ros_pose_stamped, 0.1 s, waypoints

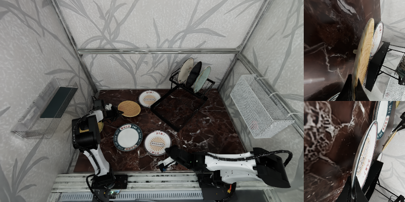R 155 -29 76, 57 49 -67, 48 46 75, 5. L 437 288 70, 52 -60 -61, 42 -44 79, 4. Camera -120 65 883, 64 0 -77, -1 -100 0
right_pose: {position: {x: 0.1546, y: -0.0293, z: 0.0763}, orientation: {x: 0.365, y: 0.836, z: 0.368, w: 0.178}}
right_gripper: {position: 0.0048}
left_pose: {position: {x: 0.4366, y: 0.2876, z: 0.0702}, orientation: {x: 0.835, y: 0.326, z: 0.148, w: 0.418}}
left_gripper: {position: 0.0045}

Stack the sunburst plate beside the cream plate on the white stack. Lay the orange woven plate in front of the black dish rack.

right_pose: {position: {x: 0.1617, y: -0.0225, z: 0.0960}, orientation: {x: 0.374, y: 0.813, z: 0.405, w: 0.189}}
right_gripper: {position: 0.0000}
left_pose: {position: {x: 0.4421, y: 0.2822, z: 0.1003}, orientation: {x: 0.823, y: 0.296, z: 0.163, w: 0.456}}
left_gripper: {position: 0.0000}
